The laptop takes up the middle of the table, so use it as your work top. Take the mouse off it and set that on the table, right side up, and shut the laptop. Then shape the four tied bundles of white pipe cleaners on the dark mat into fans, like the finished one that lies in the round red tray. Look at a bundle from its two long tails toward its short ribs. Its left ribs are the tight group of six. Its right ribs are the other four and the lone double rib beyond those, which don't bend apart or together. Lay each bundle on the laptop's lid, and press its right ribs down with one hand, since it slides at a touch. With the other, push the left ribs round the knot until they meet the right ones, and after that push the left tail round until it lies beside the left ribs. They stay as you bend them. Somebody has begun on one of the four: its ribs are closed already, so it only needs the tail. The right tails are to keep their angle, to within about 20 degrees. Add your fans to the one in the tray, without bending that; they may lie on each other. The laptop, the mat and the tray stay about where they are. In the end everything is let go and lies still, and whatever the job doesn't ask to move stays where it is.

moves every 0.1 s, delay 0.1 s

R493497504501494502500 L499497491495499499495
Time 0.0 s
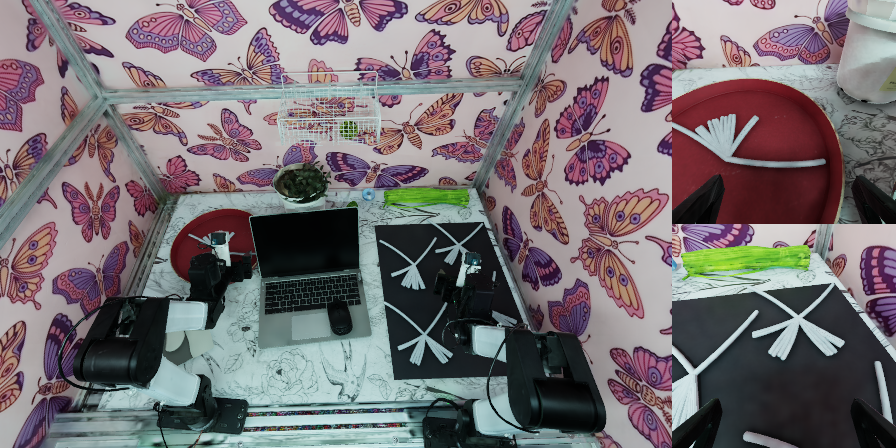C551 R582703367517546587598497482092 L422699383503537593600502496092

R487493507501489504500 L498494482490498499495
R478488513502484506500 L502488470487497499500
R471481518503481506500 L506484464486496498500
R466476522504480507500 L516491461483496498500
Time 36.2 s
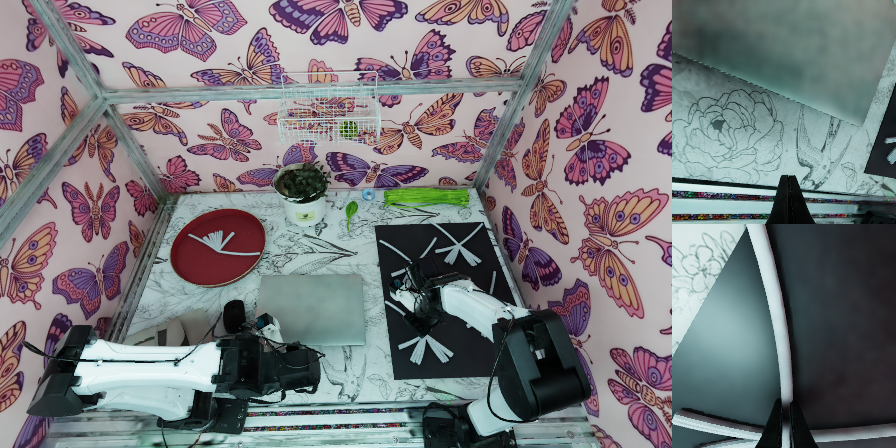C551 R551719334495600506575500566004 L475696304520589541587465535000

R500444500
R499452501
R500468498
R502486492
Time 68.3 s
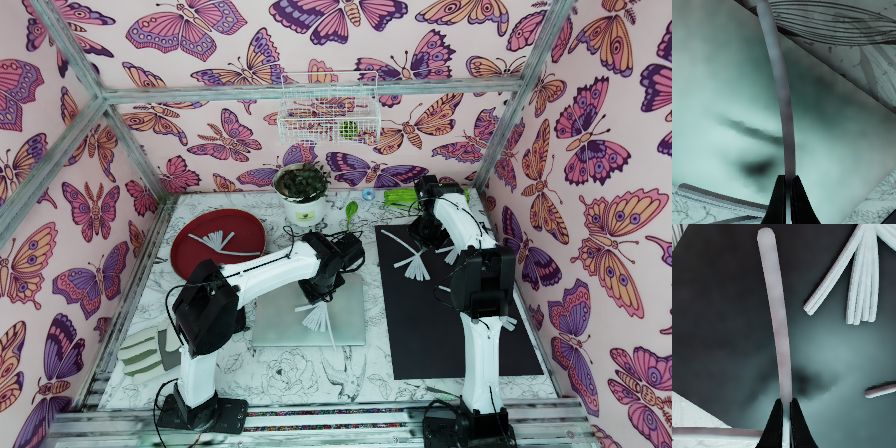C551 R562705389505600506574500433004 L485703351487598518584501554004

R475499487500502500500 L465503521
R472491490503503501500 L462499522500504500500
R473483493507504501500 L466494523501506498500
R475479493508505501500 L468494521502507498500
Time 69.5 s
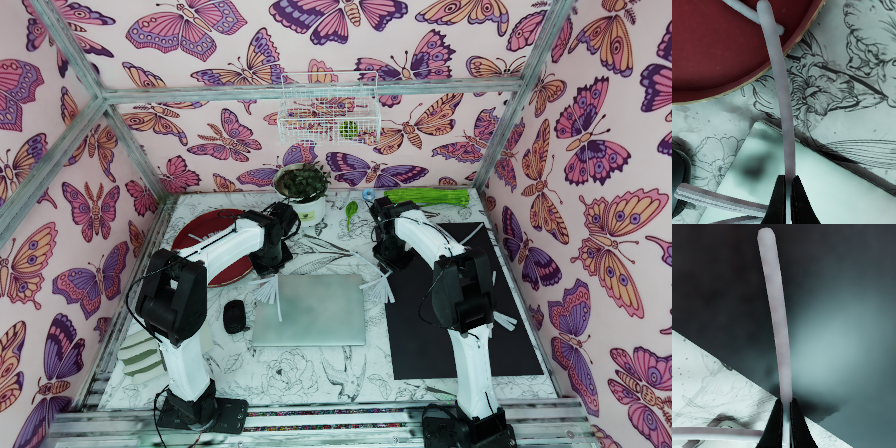C551 R536711373506600500572495431004 L449705371486598517586503551004

R475481492507505501500 L470497523501508498500
R476481492507505501500 L470497525502508499500
R476481493507505501500 L471497527502508499500
R476481492507505501500 L471499528501507499500
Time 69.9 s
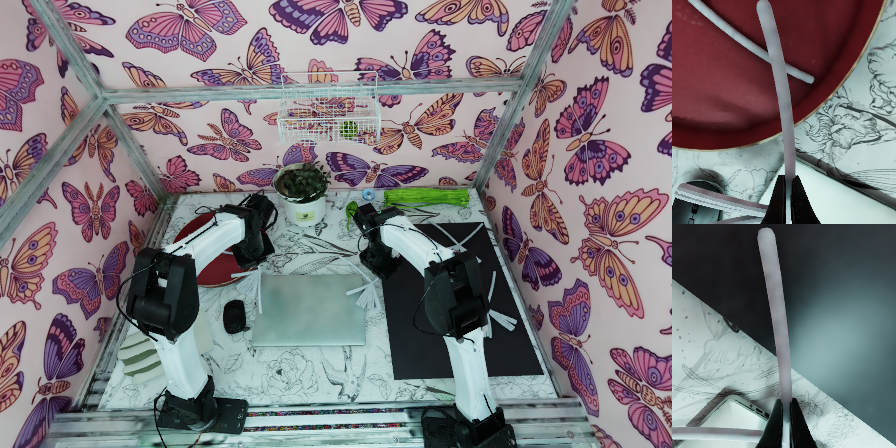C551 R527711368506600500571495429004 L437704377487598518588503548004

R476481492507505501500 L471502528500507499500
R476481492506506501500 L470504527500507499500
R476481492506506501500 L469504525500508499500
R477481492506506501500 L469504525500508499500
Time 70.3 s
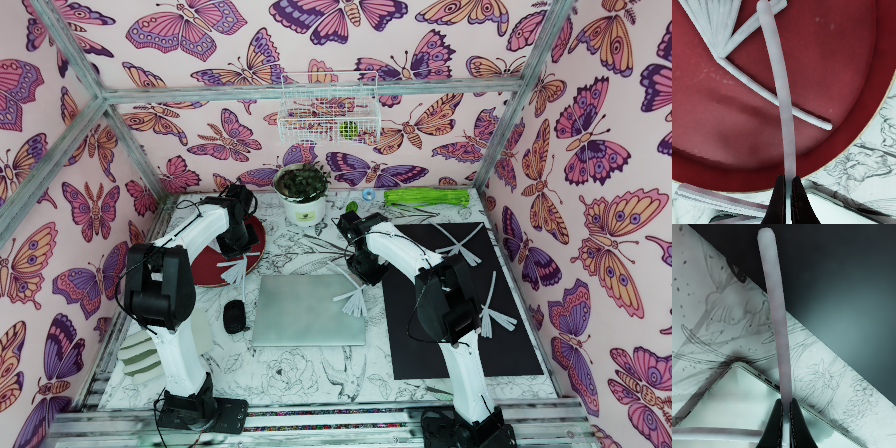C551 R518711363506600500569496428004 L425704385488597519589502546004

R476481492506505501500 L469504526500508499500
R476481492506505501500 L470504526499507499500
R475481493505505501500 L470504525499507499500
R475483493505505501500 L469504524499507498500
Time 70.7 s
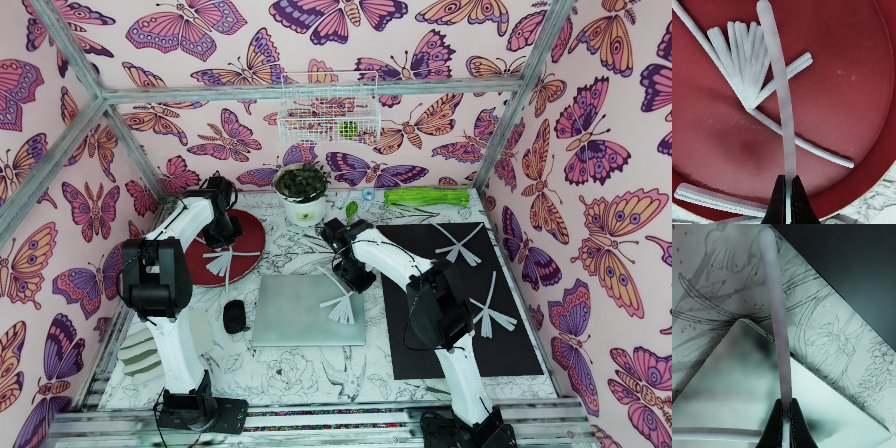C551 R509711358505600501568497427004 L413704393488597520590502543004

R476485492504505500500 L469505523498507498500
R477491490503505499500 L468506523498507498500
R480495490502505499500 L472509521498507499500
R482498491502505499500 L476512517498507498500
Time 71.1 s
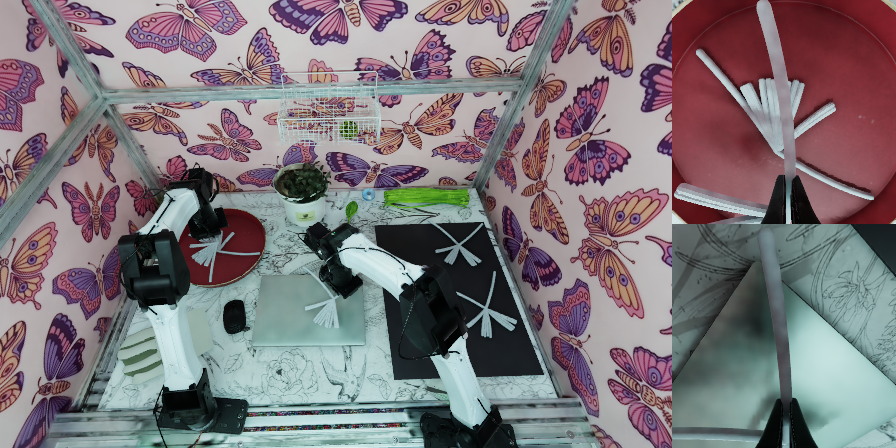C551 R499708354504600503567500425004 L401703401489597521591502540004

R489503496502505499500 L484518512498506498500
R492506500502504499500 L490522509499505498500
R497511504502504499500 L497528506499504498500
R498515506503503500500 L501532507500504498500
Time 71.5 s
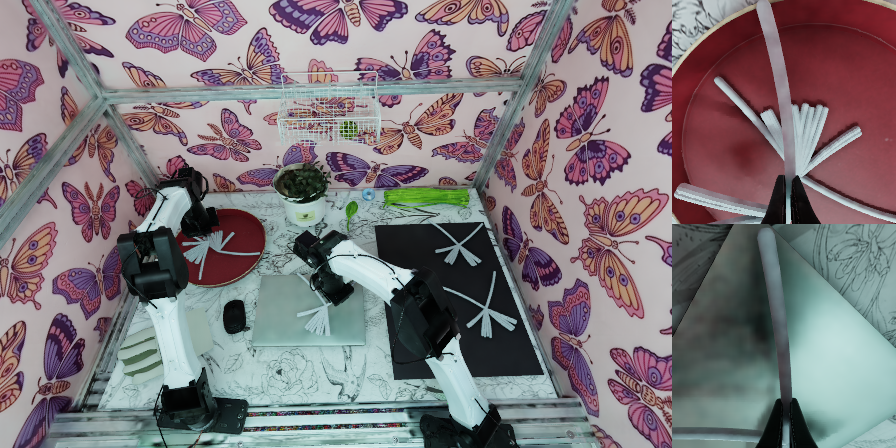C551 R495711351505600502565499424004 L395707403489598519593503538004

R499514506503502500500 L503532506500503498500
R500512505503501500500 L502530505
R499507506503501500500 L502523505
R500504506503501500500 L502517505
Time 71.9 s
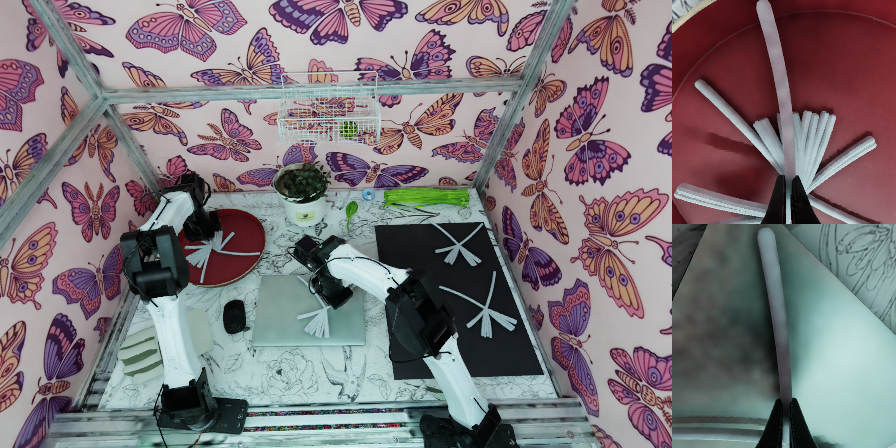C551 R495716351505600502564499423004 L395713404490598519593502536004

R500501505503501500517 L502514505501501499516
R501500504502501499517 L502512504500501499516
R501499504502501499511 L502512503500501498510
R501499504 L502512502
